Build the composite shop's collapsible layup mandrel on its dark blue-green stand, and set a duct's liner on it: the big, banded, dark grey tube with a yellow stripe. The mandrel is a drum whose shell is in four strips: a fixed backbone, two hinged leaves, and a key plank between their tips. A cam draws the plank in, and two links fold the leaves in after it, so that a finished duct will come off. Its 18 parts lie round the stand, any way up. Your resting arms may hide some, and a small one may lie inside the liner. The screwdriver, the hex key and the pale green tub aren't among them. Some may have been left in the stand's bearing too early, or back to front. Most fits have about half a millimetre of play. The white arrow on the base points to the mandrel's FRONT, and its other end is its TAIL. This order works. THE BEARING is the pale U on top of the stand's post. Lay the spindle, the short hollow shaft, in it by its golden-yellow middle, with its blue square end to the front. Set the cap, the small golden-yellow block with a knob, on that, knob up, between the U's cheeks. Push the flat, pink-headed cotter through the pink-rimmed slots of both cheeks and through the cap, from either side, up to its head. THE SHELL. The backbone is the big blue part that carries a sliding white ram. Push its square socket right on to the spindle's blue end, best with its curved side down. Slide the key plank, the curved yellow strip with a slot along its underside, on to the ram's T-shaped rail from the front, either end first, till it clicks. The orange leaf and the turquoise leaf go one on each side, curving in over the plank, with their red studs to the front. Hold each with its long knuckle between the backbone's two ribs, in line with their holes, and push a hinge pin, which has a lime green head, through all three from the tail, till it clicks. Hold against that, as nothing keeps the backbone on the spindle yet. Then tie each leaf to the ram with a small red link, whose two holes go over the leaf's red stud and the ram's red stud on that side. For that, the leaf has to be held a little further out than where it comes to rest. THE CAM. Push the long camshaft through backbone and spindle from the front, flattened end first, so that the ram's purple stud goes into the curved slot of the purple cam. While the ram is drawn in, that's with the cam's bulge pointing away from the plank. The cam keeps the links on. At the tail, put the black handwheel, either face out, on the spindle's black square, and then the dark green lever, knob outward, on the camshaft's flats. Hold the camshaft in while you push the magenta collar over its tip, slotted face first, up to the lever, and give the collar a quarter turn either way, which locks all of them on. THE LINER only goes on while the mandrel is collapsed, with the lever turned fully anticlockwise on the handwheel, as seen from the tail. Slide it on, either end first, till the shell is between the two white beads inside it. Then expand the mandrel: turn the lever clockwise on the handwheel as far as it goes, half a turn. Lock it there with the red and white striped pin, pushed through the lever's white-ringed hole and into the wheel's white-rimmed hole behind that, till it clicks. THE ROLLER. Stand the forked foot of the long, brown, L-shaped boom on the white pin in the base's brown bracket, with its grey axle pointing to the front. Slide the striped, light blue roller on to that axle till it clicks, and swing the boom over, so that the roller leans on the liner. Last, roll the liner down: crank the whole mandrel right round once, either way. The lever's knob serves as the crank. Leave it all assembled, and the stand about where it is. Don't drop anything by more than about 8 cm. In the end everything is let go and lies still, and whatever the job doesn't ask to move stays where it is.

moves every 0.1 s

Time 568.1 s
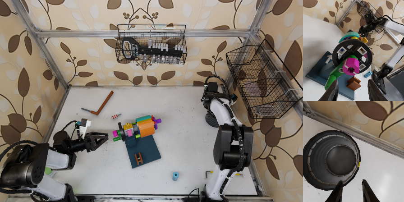C552 R589696376554581524541499409030 L444691342594503534527432432044

R516500499502510494500
R516501499502510494500
R515500499502510494500
R511499499501508494500
R508499500501506495500
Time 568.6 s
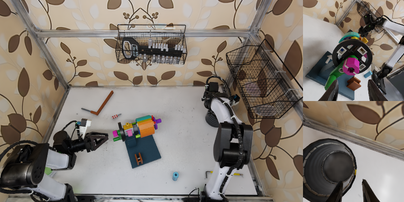C552 R593696376558578521534499406030 L444691342594503534527432432044

R506499499500505496500
R505499499500504497500
R505500499500503497500
R504501498500503497500
R504501498500503497500
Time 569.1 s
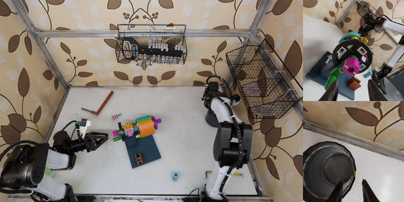C552 R594696376560577520532499405030 L444691342594503534527432432044

R502502498
R501501499
hold
hold
hold
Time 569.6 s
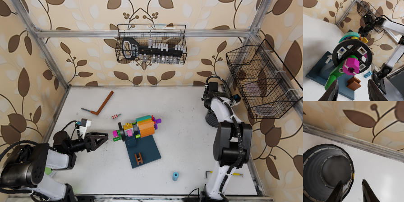C552 R595696376562576518530499405030 L444691342594503534527432432044

hold
R504506502
R510511505501499500500
R513514506
R514517505
R512516504
R508515505500498501500
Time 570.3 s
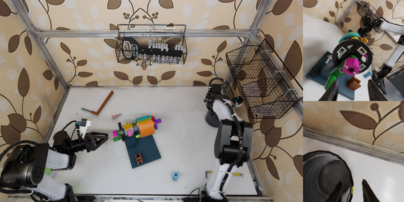C552 R599700377563575518528499404030 L444691342594503534527432432044

R506513504
R505512503499498502500
R502510501499498502500
R501508501499498502500
R499506501499497502500
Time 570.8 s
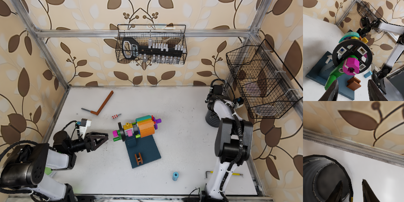C552 R601702377564575518528499404030 L444691342594503534527432432044

R499506501499497502500
R499506501499497502471
R499506501499498502471
R498505500499498502489
R498505499499499502495
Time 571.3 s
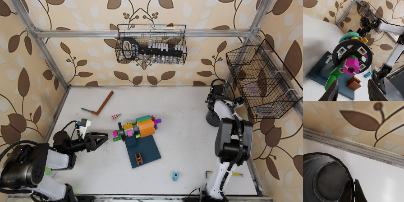C552 R602703378564575518529499404006 L444691342594503534527432432044

R498505499499499502495
R498505499499499502495
R498498497
R497491495498500502495
R498478497
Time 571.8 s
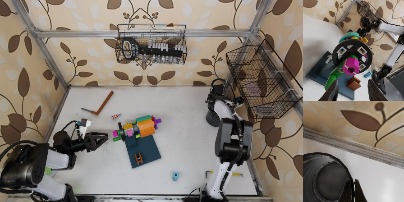C552 R602703378563576518530498405006 L444691342594503534527432432044

R498465499500500502495
R499466500
R501470502503501499495
R502475503504501497495
R503475504505502497495
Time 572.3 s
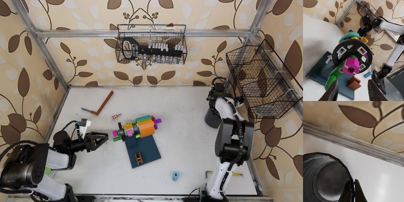C552 R600701376559579515531494405006 L444691342594503534527432432044

R504474506506502496495
R504473507507502496495
R504476507507501496495
R504481504505501496495
R503485501504501497495
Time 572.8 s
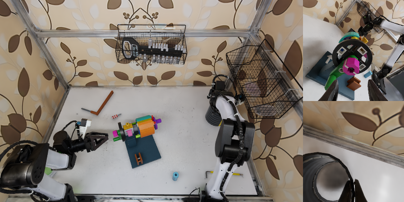C552 R601697377560578517531497405006 L444691342594503534527432432044

R502488501503501497495
R502492501
R501497501
hold
hold
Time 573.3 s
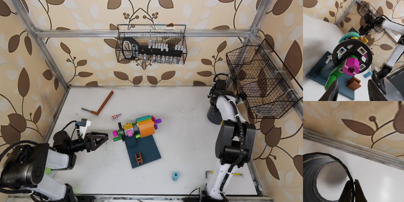C552 R601694377562576518530498405006 L444691342594503534527432432044

hold
hold
hold
hold
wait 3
R487506500500496508495 L499507501507501505500
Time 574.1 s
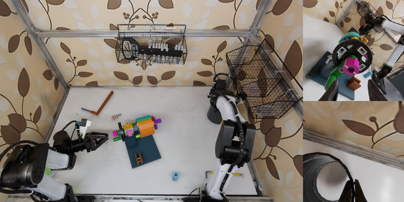C552 R601694377562576518530499405006 L444691342594503534527432432044

R474510500501493516495 L497513501514501509500
R460513501502489522495 L497517501519501513500
R451514500503486526495 L497517502521501514500
R444516501502484528495 L498516503522502515500
R441517503502483529495 L498516504522502516500
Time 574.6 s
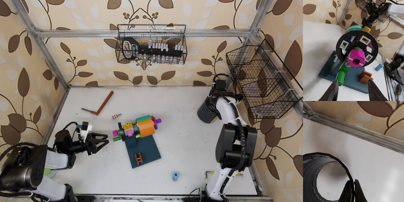C552 R590696379541586529538512408006 L444696341594509534534453419044

R439517506502483529495 L499517505522502516500
R438517505502482529495 L499517504521502517500
R452512503502486522495 L500513503515501512500
R452510503503486523495 L500513503514502513500
R451508504503486524495 L500513503516502514500
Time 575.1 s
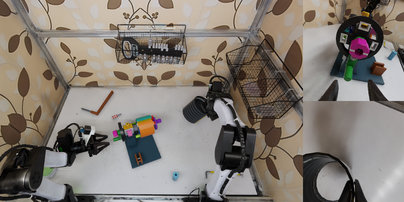C552 R575699380513593535546526415006 L443701342592517535538478410044

R445508505504484527495 L500514503517503516500
R441509505503482529495 L501515502518504517500
R441511502503482530495 L502513503517505516500
R444512500502482530495 L502510504515505515500
R447515497501482531495 L502507503510504510500
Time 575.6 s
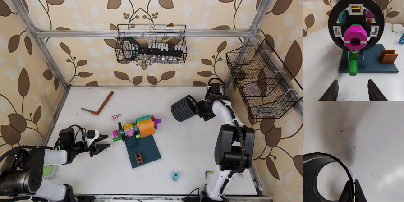C552 R560701382482590539546543423006 L443705343590526536536505407044

R449517496499482531495 L502504502506503507500
R454520493498483532495 L502503501502502504500
R458523490497484532495 L502501501
R462524485496484533495 L502500502
R467521483496485533495 L502499501
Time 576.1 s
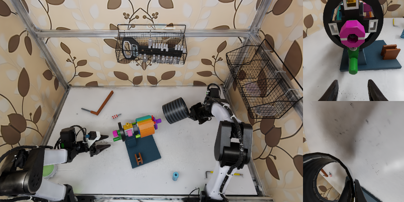C552 R548706380451580533541555428006 L443706343589528535534510406044

R471516480497486534495 L502499501
R472512477498486535495
R474506473499486534495
R475500472500487534495
R475495472501488531495
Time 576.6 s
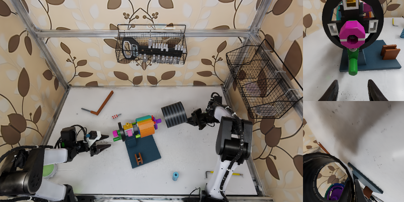C552 R544710374427563526532565431006 L443706343589529535533509406044

R474492472501490528495
R471492475500492523495
R469492478499494519495
R469491482500496516495
R468488486501496513495
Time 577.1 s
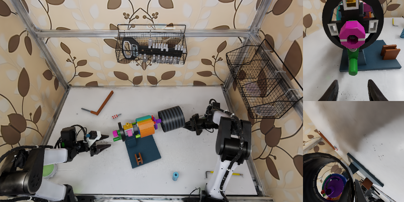C552 R537711368418553522527568432006 L443706343589529535533509406044

R474485490501497512495
R477485492501498511495
R480487491500498511495
R480490488499498511495
R480490488499497511495
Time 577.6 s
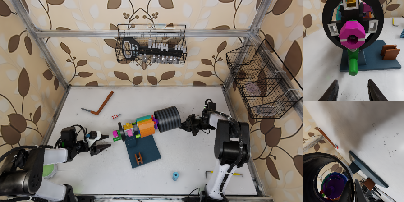C552 R532710367418552523526570433006 L443706343589529535533509406044

R481490487499496511495
R481490487499496511495
R481490486499496510495
R484490487499496510495
R486490489499496510495
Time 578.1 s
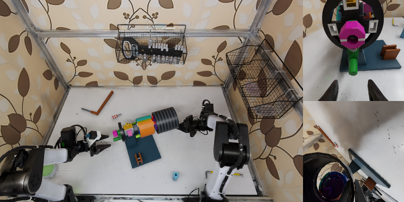C552 R529710366417552522526570433006 L443706343589529535533509406044

R489491491499496510495
R489491490499497510495
R489491490499496510495
R489491490499496510495
R490491491499496509495
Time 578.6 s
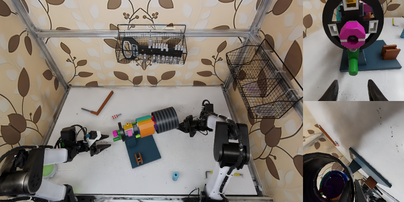C552 R529709365416550522524571433006 L443706343589529535533510406044

R491493492499497508495
R494495493499498506495
R496496495500498504495
R498497498
R499497499
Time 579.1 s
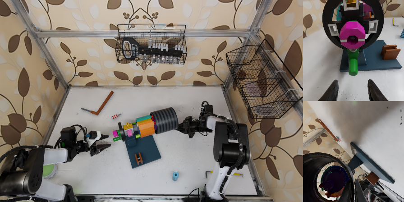C552 R527708363413544520521571433006 L443706343589529535533510406044

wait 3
R501500502
R501500502
R501500502
R501500502
R501500502
hold
R499500502
R497499501501500500495
R496500500
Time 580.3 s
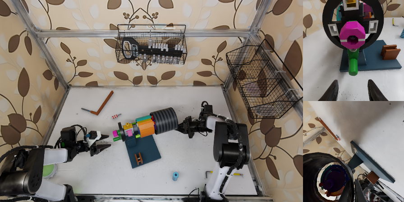C552 R526707363412544519522572434006 L443706343589529535533510406044

R495500500500500501495
R496501499
R496502498
R496502497
R496502497
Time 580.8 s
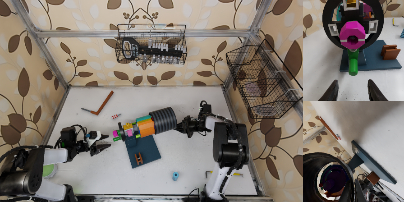C552 R525707363412543519522573435006 L443706343589529535533510406044

R497502497
R497502497
R497502497
R496502496
R495502497
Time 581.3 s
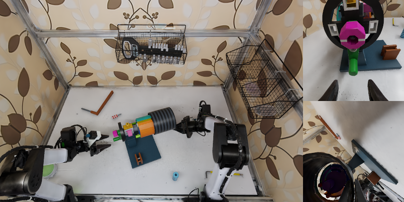C552 R524707363412543519522573435006 L443706343589529535533510406044

R495502498
R494502498
R493503497
R493503496
R493503497
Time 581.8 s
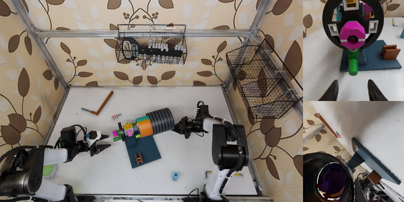C552 R521706362411543518522572435006 L443706343589529535533510406044

R494503498
R495503499
R494503499
R492503499500503499495
R489504498500503499495
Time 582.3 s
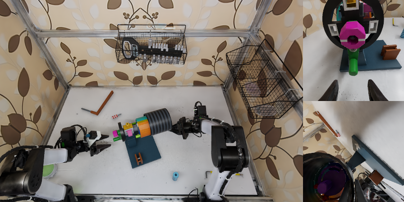C552 R518706360411542518521572434006 L443706343589529535533510406044

R488503498500503499495
R487503499500503499495
R486502499500503499495
R486502498500503499495
R485502499500503499495
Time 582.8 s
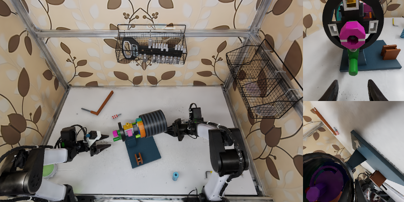C552 R511706358411542517522572434006 L443706343589529535533510406044

R486502499500503499495
R485502499500503499495
R487502499501504499495
R489502500501504499495
R491502501501504499495
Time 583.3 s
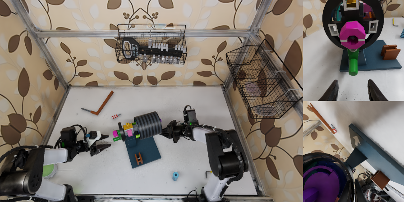C552 R505706355411543517522571433006 L443706343589529535533510406044

R492501501501503500495
R493502501
R494502500
R494502500501502499495
R496501501
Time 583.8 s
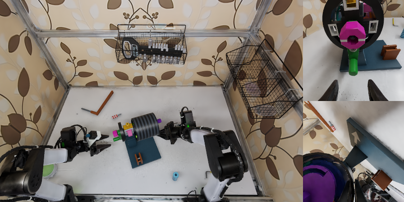C552 R502706354411543516522571433006 L443706343589529535533510406044

R498501504502503499495
R500501504502503499495
R500501504502503499495
R501501504502502499495
R501501504502502499495
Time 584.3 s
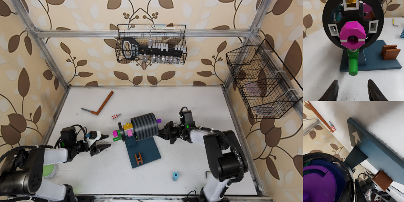C552 R502706354411543517522571433006 L443706343589529535533510406044

R501502504
R501502503
R501501501
R500501501
hold
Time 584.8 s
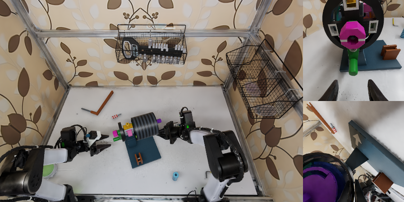C552 R502707355412544519522572434006 L443706343589529535533510406044

hold
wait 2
R501499500 L505500505501499499500
R501498500 L511499511503498499500
R502497500 L515503511502498499500
R502495500 L514508510500497500500
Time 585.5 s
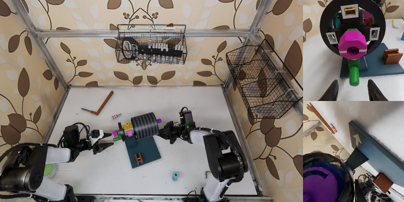C552 R502707355412544519522572434006 L447705345590526534532512406044

R502495500 L508509507499496500500
R502493501 L506509505499496501500
R501492502 L506510504498497501500
R501493502 L505511502498497501500
R501491503502500501495 L504512501497498501500
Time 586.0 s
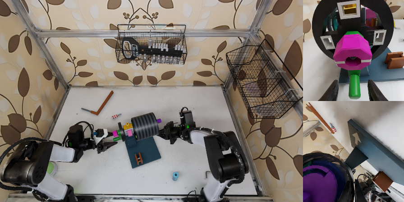C552 R502706354412544518522571433006 L451706347590526534532512406044

R501489504 L503512501497498501500
R500490504502500502495 L503512500497498501500
R500489504503499502495 L501510500498498501500
R500489505503499503495 L499508500498498501500
R499488505503499503495 L498508500498498501460
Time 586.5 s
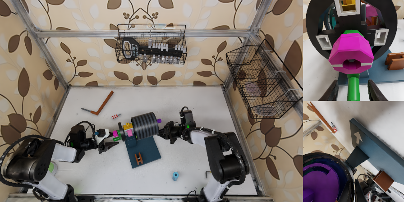C552 R502705354412544519521572434006 L453706347591526534532511406033

R499486505504498503495 L498509500498498501460
R498487505504498503495 L498509500498498502479
R499487505503498503495 L498508499498498502486
R499487505503498503495 L498508499497498502486
R499487505503499503495 L498508499497498501486
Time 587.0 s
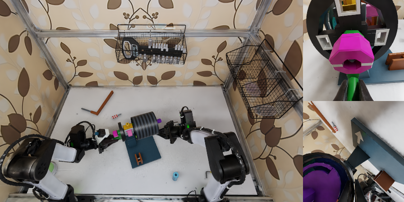C552 R502705354412543519521572434006 L453707347590526534532512406016

R499489504503499503495 L498508498497498501490
R499489504503499503495 L498507498497499501490
R499490504503499502495 L498506498497499501490
R499491503502499502495 L498506499497499501490
R499491503502499502495 L499505499497499501490
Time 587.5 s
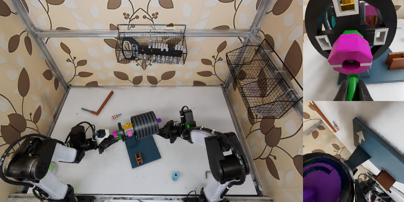C552 R502704355412543519521572434006 L453707347590525534532512406016

R498492502502498502495 L499505499
R498492502503498502495 L499505499
R498493502503499502495 L499504499
R499493502503499502495 L499504499
R499493502503499502495 L499504499
R498494502503499502495 L499504499
R498494502503499502495 L499504499
R498494502503499502495 L499504499
R499494502503499502495 L499504499
R499494502503499502495 L499504499
